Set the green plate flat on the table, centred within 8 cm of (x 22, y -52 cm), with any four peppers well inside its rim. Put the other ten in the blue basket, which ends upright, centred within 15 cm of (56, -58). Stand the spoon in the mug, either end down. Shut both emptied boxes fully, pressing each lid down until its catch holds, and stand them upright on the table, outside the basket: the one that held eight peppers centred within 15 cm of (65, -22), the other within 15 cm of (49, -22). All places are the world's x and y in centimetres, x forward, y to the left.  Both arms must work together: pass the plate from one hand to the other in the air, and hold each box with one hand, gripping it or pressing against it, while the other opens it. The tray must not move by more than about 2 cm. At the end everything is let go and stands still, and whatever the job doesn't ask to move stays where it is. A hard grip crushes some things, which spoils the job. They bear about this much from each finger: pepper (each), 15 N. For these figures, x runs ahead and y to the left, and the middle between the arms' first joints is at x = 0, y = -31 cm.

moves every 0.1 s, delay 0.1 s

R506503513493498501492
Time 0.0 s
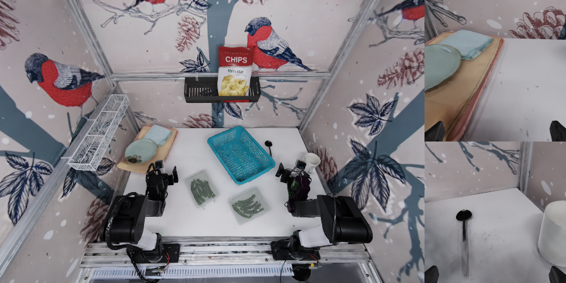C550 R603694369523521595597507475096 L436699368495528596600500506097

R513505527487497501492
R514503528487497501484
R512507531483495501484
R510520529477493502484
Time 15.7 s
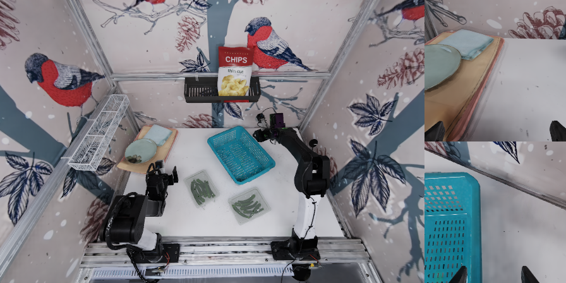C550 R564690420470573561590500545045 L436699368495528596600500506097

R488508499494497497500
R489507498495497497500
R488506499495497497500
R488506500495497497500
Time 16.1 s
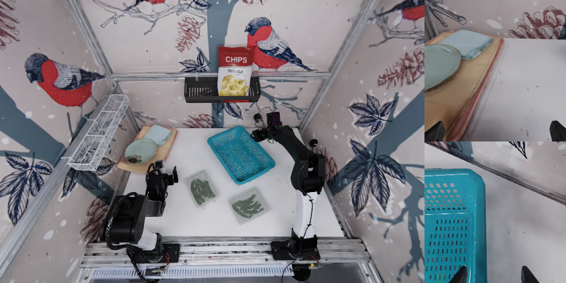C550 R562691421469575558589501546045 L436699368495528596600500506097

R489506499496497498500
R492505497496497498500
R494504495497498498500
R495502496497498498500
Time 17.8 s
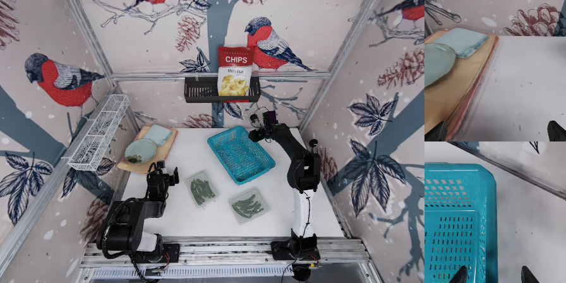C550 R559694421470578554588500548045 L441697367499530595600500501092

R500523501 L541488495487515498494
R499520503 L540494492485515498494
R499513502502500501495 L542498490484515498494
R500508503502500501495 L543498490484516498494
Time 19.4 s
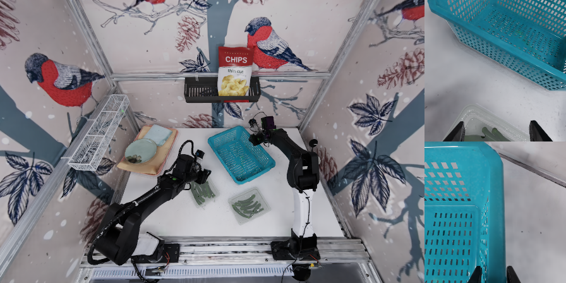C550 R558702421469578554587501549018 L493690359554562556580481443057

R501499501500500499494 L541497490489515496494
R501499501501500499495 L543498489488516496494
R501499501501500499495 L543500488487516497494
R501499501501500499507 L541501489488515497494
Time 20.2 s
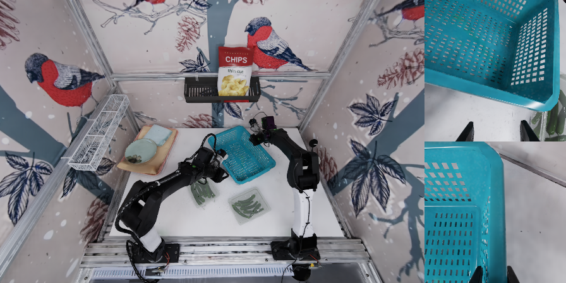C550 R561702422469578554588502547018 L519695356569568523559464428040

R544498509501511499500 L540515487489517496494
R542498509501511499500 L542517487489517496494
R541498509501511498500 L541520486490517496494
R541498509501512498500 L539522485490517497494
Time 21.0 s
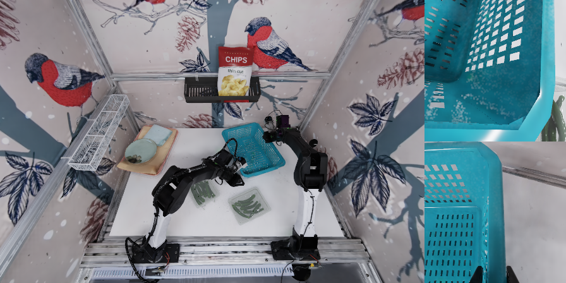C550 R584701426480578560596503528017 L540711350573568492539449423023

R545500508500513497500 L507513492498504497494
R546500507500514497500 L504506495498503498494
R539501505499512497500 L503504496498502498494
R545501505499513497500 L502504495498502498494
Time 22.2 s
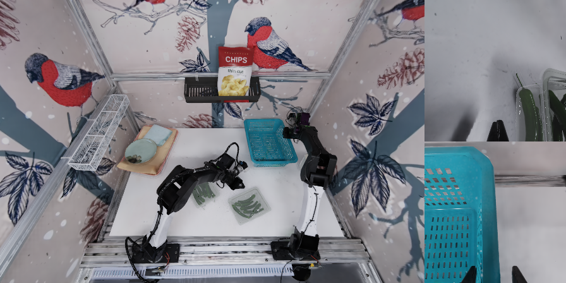C550 R616700433501577564600501498036 L542715348574566489535447423000

R503502497
R502503497
R502504497 L501498501
R501503497 L501498502
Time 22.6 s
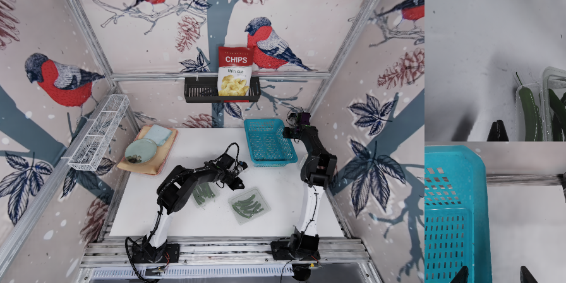C550 R617700432503577563600500497043 L541715348574566488535447423000

R501502498
R502501499
hold
R501486500
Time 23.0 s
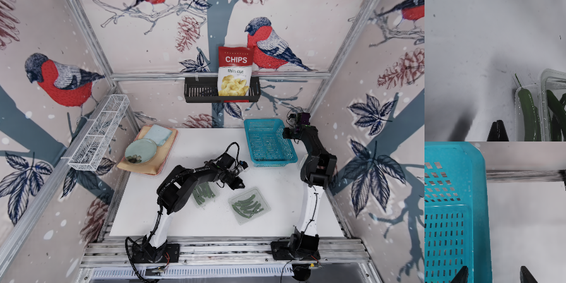C550 R617701432502578562600500496043 L542715348574566488535447422000

R501473500
R496463498501494497515
R490460494500488493515
R484474488498482490508
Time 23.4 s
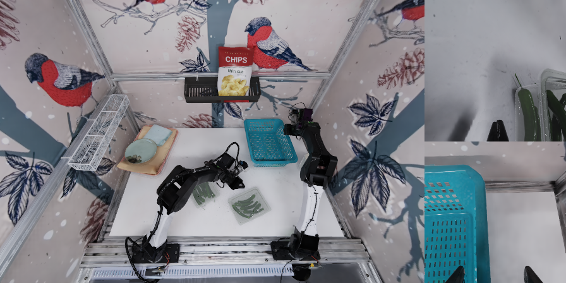C550 R617692433503577564600498498058 L542715348574566488535447422000

R479479486498478489500
R475481484498475488500
R471475484500473487500
R467471479502471487500
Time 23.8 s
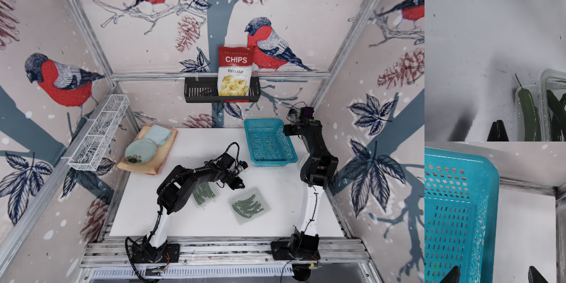C550 R616692430501580560599489513058 L542715348574566488535447422000

R464470476503470487500
R463472469504471487500
R465473467505473488500
R469476471506477490500
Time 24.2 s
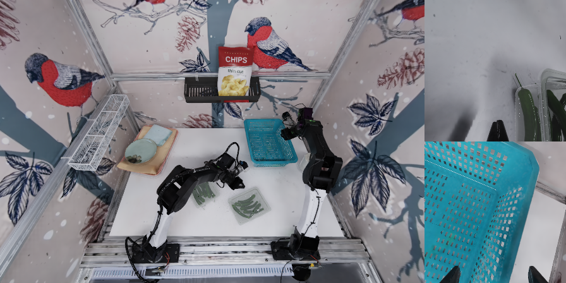C550 R609689421495583556591480537058 L542715348574566488535447422000

R471476473507479491500
R471479470507480491500
R470482464506479492500
R475481476507484494500
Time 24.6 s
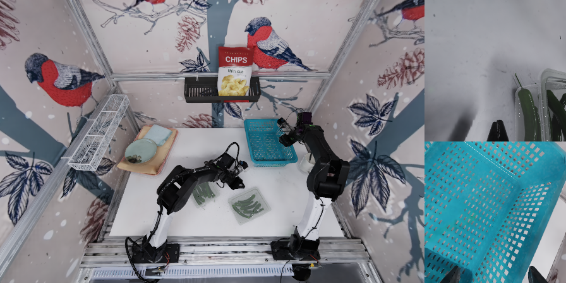C550 R602688409492584554581473553058 L542715348574566488535447422000

R476480477508484494500
R474483473507483494500
R470488462505481493500
R475485473506484495500
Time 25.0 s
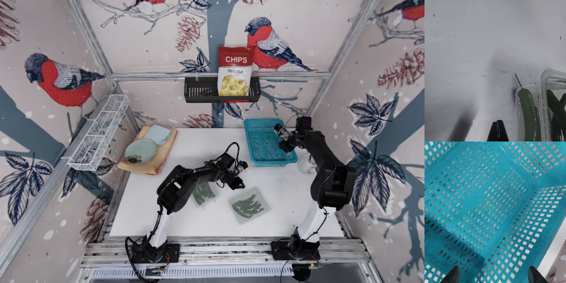C550 R597687398490584554570468564058 L542715348574566488535447422000

R475484474506484494500
R475487471506483494500
R471491461504481493500
R477490470504485494500
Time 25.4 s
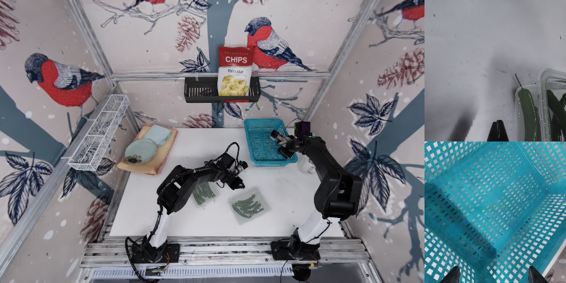C550 R592686390488584554561463570058 L542715348574566488535447422000

R478489471504485494500
R477493466503484493500
R474497457502482492500
R480495467502486494500
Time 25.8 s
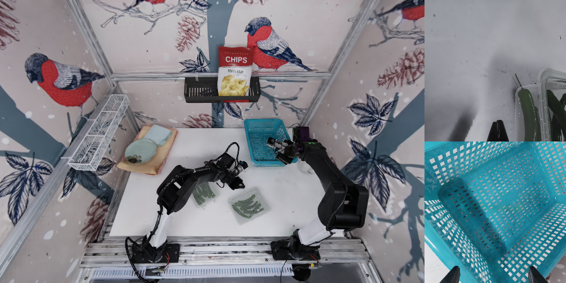C550 R587684381486583553549459577058 L542715348574566488535447422000

R481495467502486494500
R481498463501485493500
R477502455500484492500
R481499463500487493500
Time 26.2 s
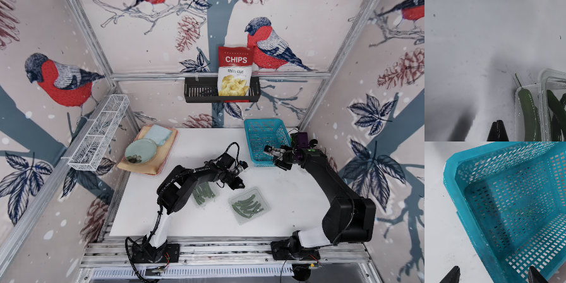C550 R581683372484584553536455582058 L542715348574566488535447422000

R485499469500488494500
R488502472500490495500
R488505471499490495500
R488503472499491496500
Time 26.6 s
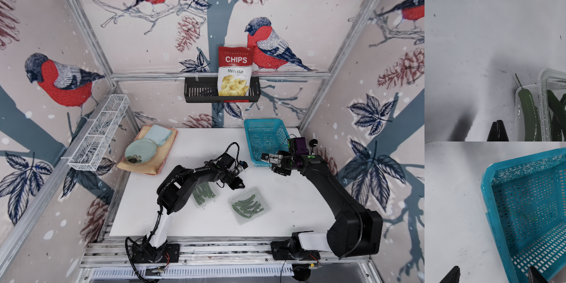C550 R577683363483584551525453585058 L542715348574566488535447422000

R490501477500492496500
R492502479499493497500
R492503480499493497500
R492504481499493497500
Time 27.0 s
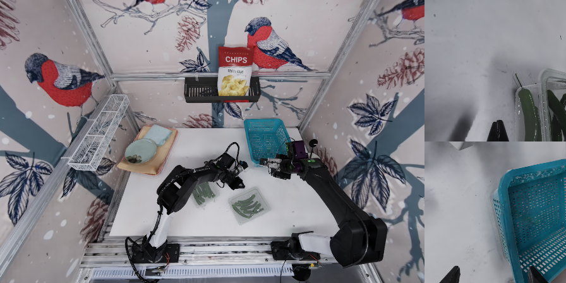C550 R575682359483585551519452586058 L542715348574566488535447422000

R492504481499494497500
R493503481499494497500
R495503484500495498500
R496503486500496499500
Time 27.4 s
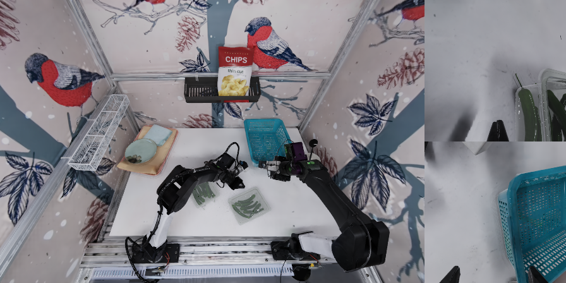C550 R574682357483585550516452586058 L542715348574566488535447422000

R497503488499496499500
R496503490499496499500
R496502491500497499500
R496502491500497500500
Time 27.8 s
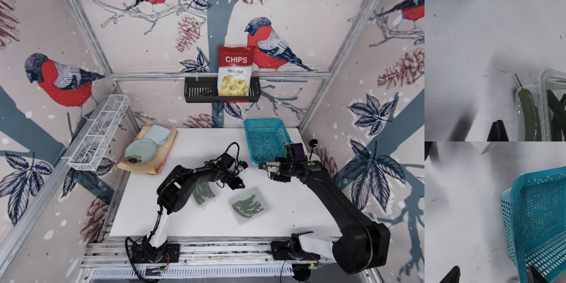C550 R574683356483585550515452587058 L542715348574566488535447422000

R497502492
R498501495
R498501498
R498501499
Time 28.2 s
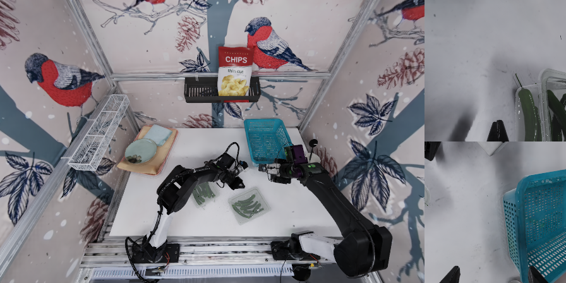C550 R573683354483585550513452587058 L542715348574566488535447422000

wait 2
R492501486500495498500
R486501472499490495500
R482500461500487493500
R491499473500492494500
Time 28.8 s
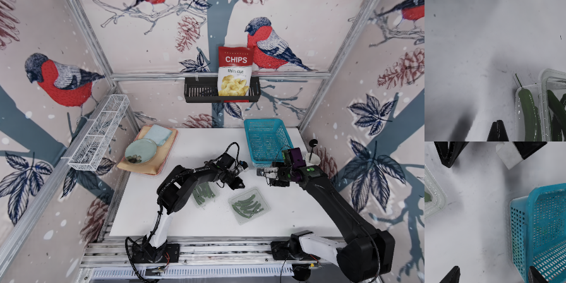C550 R569683349480585548505452588058 L542715348574566488535447422000

R494501473499493492500
R493504471499492491500
R488504463499489490500
R495502473499494492500
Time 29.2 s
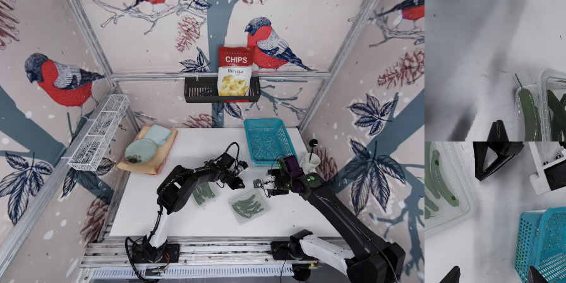C550 R564683338478586546490452587058 L542715348574566488535447422000

R497502475499495492500
R495505472499495491500
R489505464500492490500
R496503475500496493500
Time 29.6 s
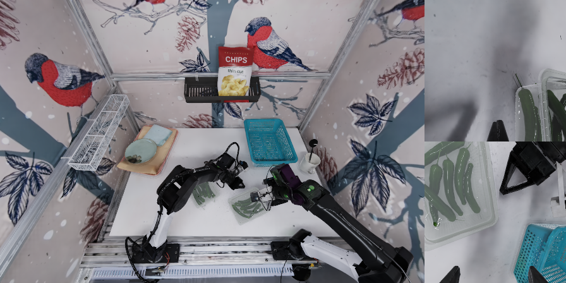C550 R558683328478588543475453584058 L542715348574566488535447422000

R499510479500500493500
R498518479500502494500
R491523472500499493500
R492527477501502496500
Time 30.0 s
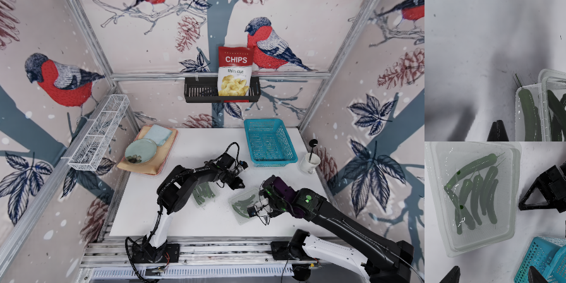C550 R554687317479589539463455581058 L542715348574566488535447422000

R494530485502506498500
R495530491503509500500
R492520498504508502500
R492515504505508504500
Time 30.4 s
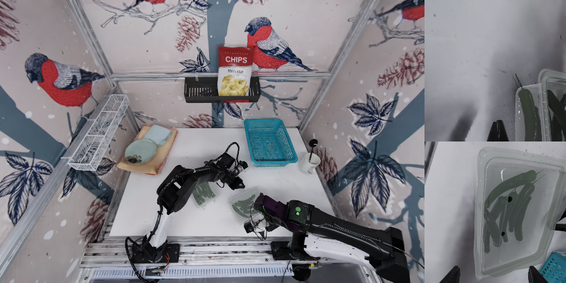C550 R553699308483592537458460581058 L542715348574566488535447422000

R493514508505507504500
R495515508504506503500
R495512508504505502500
R494509508504504503500
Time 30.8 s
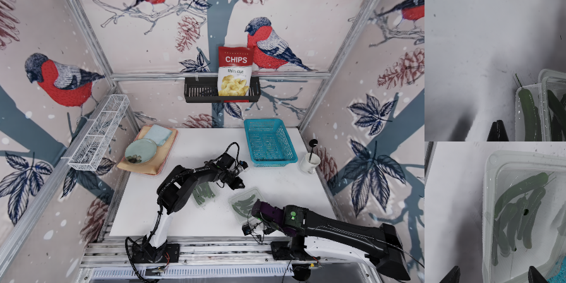C550 R552704308484591538461459582058 L542715348574566488535447422000

R494505507503504502500
R495504507503503502500
R496504507503503502500
R497506506503503502500
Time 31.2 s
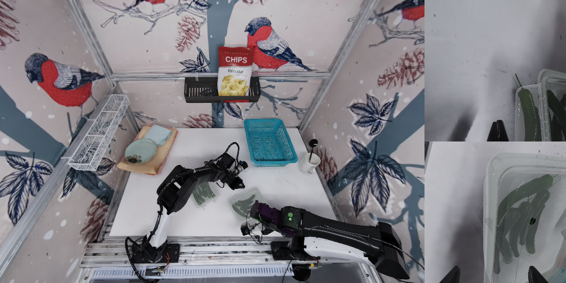C550 R551707308483590539462457582058 L542715348574566488535447422000

R499509505502503501500
R501509503
R502509502
R504508500499502498500
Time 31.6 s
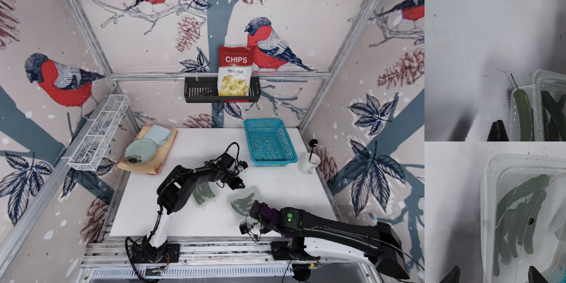C550 R550707310480588543464453581058 L542715348574566488535447422000

R505508499499502497500
R505508499498502497500
R505508499498502497500
R505506498499502498500
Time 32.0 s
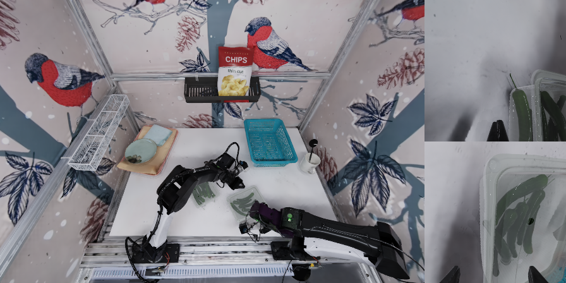C550 R549707310480588543465452581058 L542715348574566488535447422000

R505506498499501498500
R505505498498501497500
R505504498498500497500
R505504497498500497500
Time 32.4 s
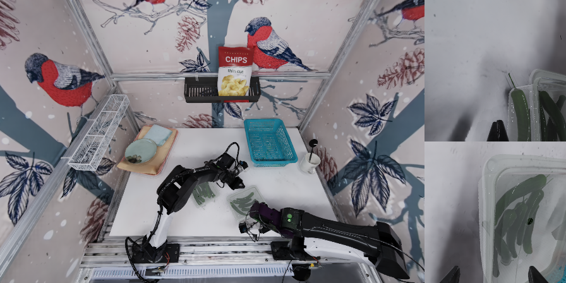C550 R549707311479587544466451581058 L542715348574566488535447422000

R504504497498500497500
R504504497498500497500
R505504497498500497500
R505504497498500497500
R505504497498500497500
R505504497498500497500
R502494502505501500532
R499486505512502503532
R497483507513502504516
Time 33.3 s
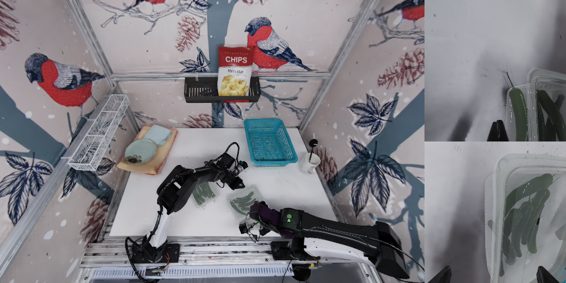C550 R551709309482588544464452580090 L542715348574566488535447422000

R493476513516503507500 L500500499
R491472517518504509500 L500500498
R490471517518504510500 L500500498
R489472516517504510500 L500500498
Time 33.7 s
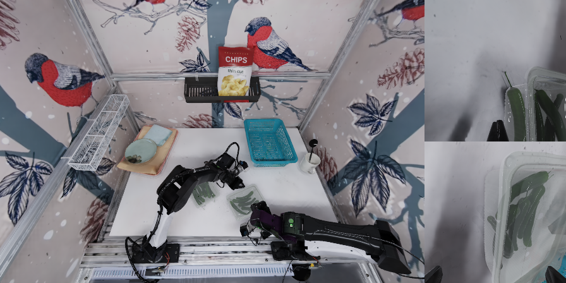C550 R551707310481583552465445576090 L542715348574566489535447422000

R488474516515504510500 L501500496500501500500
R488476514514503510500 L501500495
R489480513512503509500 L502500493500503500500
R489482511510502508500 L502500493500503500500
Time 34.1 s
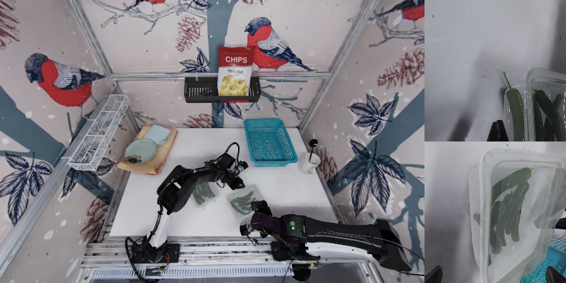C550 R550704312479578560467437571090 L542715348574566488534447422000

R489483510508502508500 L502500491
R489483510507502508500 L502501489
R489484509506502508500 L502501489
R490484509506502507500 L501500491
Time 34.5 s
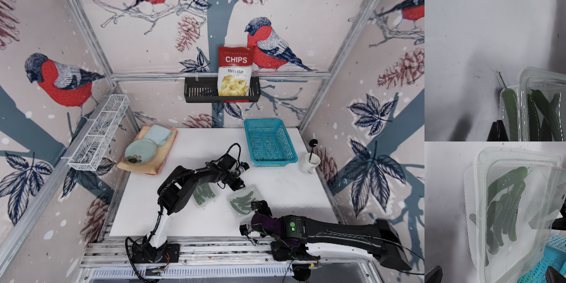C550 R550704312479576562468435569090 L543715346574566487533448422000

R490483509506502507500 L500498495
R490483509506502507500 L499497497
R490483509506502507500 L499497497
R491483509506502507500 L499497497
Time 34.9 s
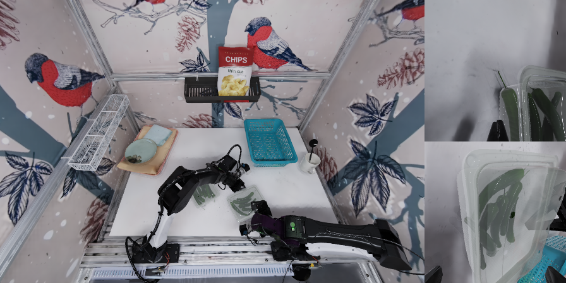C550 R550704313478575562469434569090 L543715345574566486532447421000

R492485507505501506500 L499497497
R493487505504501505500 L499497498
R494489503502500504500 L500495499
R495492502 L500494500
